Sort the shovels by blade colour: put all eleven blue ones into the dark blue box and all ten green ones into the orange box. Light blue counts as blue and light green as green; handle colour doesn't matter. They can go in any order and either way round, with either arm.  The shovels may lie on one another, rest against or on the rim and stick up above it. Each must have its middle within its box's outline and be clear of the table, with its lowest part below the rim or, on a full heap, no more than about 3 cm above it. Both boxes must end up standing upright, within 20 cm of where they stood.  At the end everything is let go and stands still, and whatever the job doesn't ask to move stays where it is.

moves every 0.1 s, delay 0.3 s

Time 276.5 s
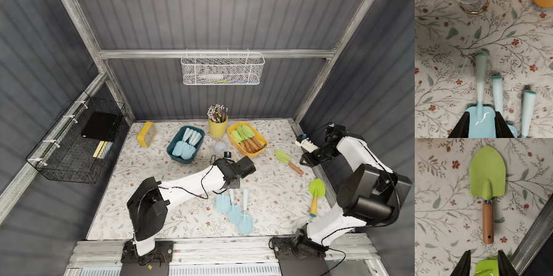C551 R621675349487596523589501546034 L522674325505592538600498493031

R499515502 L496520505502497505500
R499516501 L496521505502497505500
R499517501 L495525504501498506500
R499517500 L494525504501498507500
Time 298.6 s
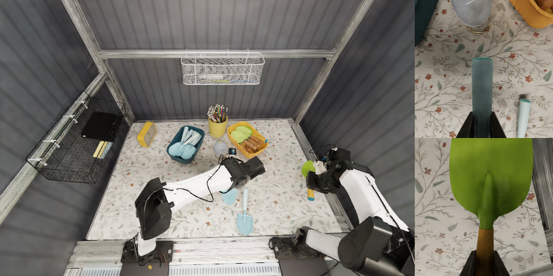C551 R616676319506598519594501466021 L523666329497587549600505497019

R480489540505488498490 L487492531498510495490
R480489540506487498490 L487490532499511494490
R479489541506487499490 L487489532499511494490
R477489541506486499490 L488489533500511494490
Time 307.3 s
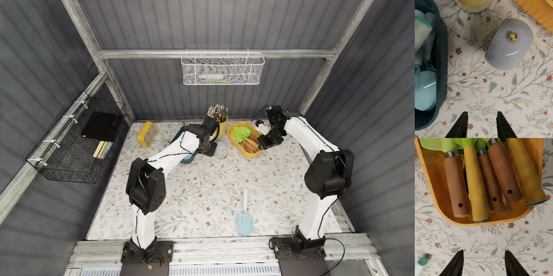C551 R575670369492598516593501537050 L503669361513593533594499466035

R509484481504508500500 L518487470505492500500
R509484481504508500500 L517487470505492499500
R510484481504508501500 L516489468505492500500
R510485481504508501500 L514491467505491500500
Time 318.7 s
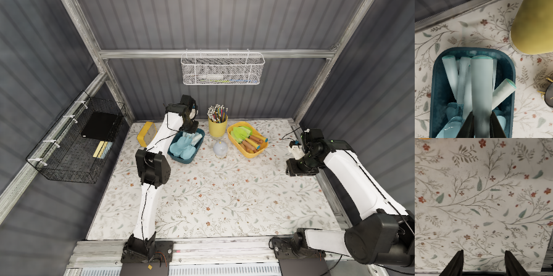C551 R596664329499599517600500503050 L478666396510592538595503467019

L512512506503504495490
L512502508505503495490
L511500507505503495490
L510499502503503495490
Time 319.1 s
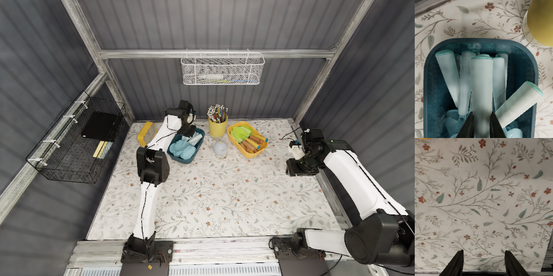C551 R596664329499599517600500503050 L475677397510594534594503466019

L509502498501503496490
L508504497500503496490
L508507497499502496490
L507509496499502496490
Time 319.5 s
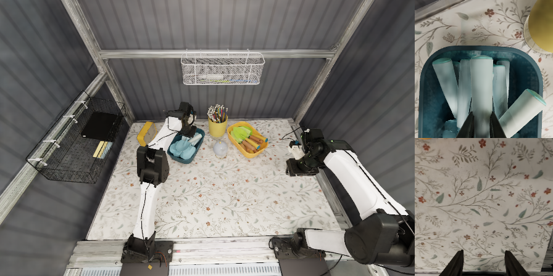C551 R596664329499599517600500503050 L475679399511592538594503465019

L507509495498502497490
L506509494497502497490
L506509493496502498490
L506509493496502498490
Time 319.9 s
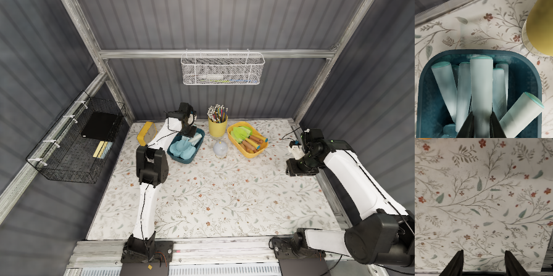C551 R596664329499599517600500503050 L476679400513591540593503465019

L506509493496502498490
L506509493496502498490
L505508493496502498490
L505508494497501498490
L504508494497501499490
L502507495497501499490
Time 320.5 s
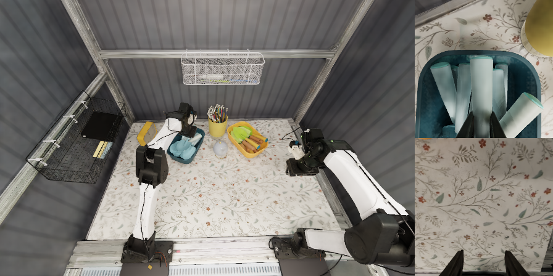C551 R596664329499599517600500503050 L476679400513590541593502464019

L500507495497500500490
L500507495497500500490
L501506495497500500514
L501506495497500500513
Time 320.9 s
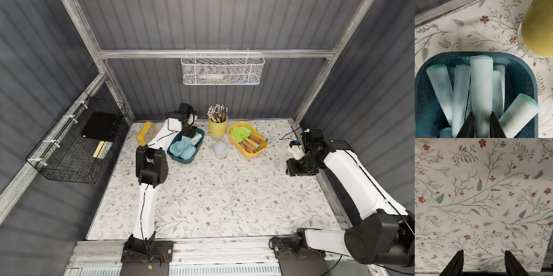C551 R596664329499599517600500503050 L477679400515590541593501463019

L501506495497500500511
L501503498
L501502499
L501502499
L500486499
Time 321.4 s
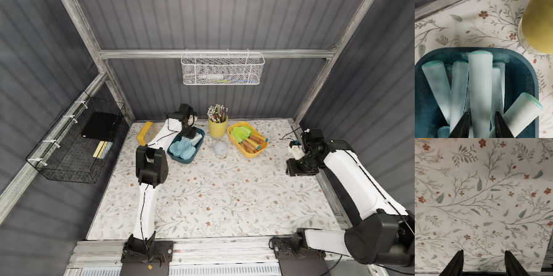C551 R596664329499599517600500503050 L477680399515591539593500463031

L500470499
L499457492499498500500
L499445486501496500500
L498445477504493500519
L496446472506490500519
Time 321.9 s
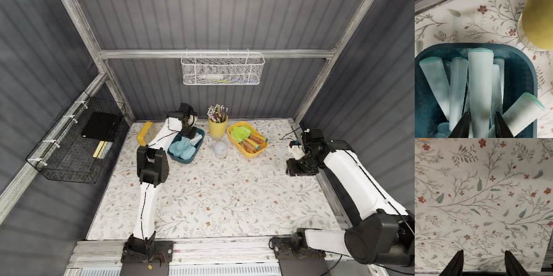C551 R596664329499599517600500503050 L477680398515593535593499463031

L497446468509488500510
L498445472513486500500
L497451477515485500500
L496458480515484500500
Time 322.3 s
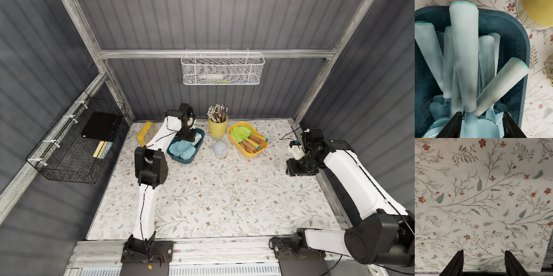C551 R596664329499599517600500503050 L476677386512596524595497468049

L495461481515483499500
L495462481515483499500
L495461481515483499500
L496461483515485499500
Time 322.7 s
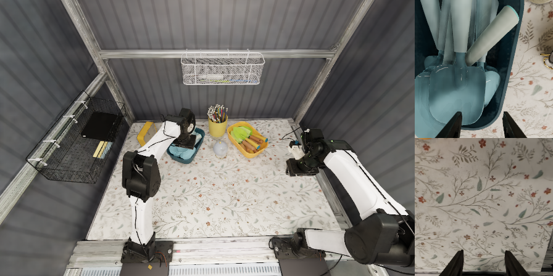C551 R596664329499599517600500503050 L475673371506597523598499479049

L497463494515488499500
L497466496515490499500
L497468498515491499500
L497469496514492499500
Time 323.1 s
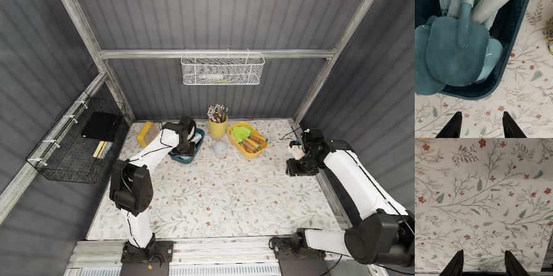C551 R596664329499599517600500503050 L474671359502597523600500491049

L498467499514493499500
L498467505514494499500
L498469506514495499500
L498470506513496499500
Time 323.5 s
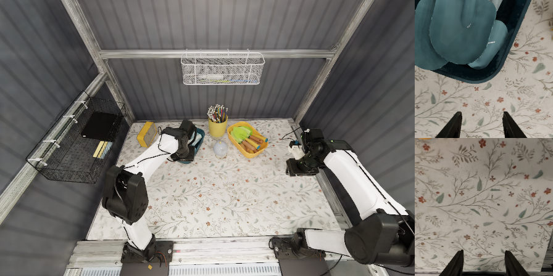C551 R596664329499599517600500503050 L474671352499597523600501497049

L498470504513497499500
L498468505514498499500
L498469504514498499500
L498469506514498499500
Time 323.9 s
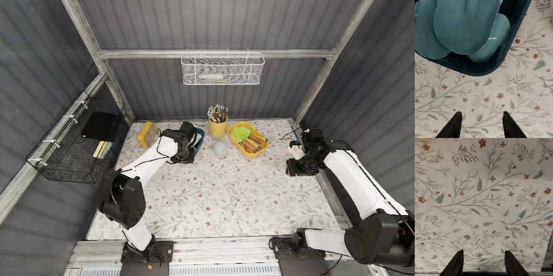C551 R596664329499599517600500503050 L473670350498597524600502500049

L499470510513498498500
L499471513513498498500
L499472513513498498500
L499472513513498499500
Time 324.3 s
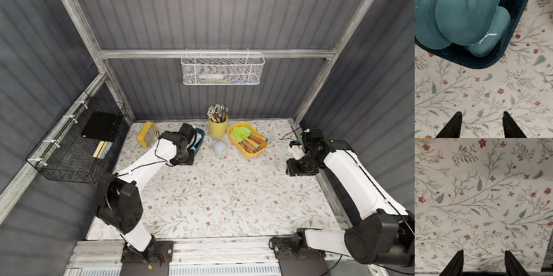C551 R596664329499599517600500503050 L473669347498597524600502500049

L499472513513498498500
L499474512512498499500
L500481510509498499500
L501490508505499500500
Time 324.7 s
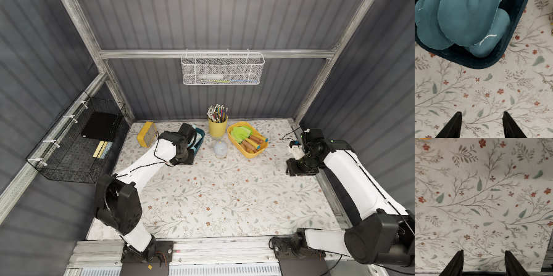C551 R596664329499599517600500503050 L473668347498596526600502500049

L502496506
L502498504
L502500502
L501502500
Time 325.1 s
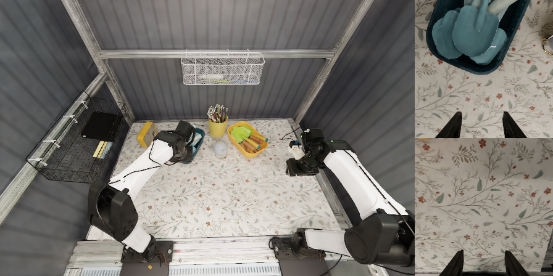C551 R596664329499599517600500503050 L472662349499594534600501502049

L501502500
L500503500
L500503500
L500503499
L500503499
L500502499
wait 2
